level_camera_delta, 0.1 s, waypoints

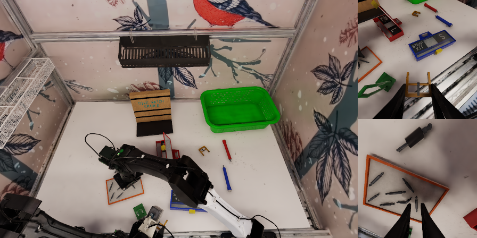R -215 847 346, -10 99 5, 75 4 66, 16. L -86 793 168, 38 67 64, 86 0 -52, 46. Camera 876, -1 77 63, 100 1 0

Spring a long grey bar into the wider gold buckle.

R502509499499500498499 L500500500500501500454
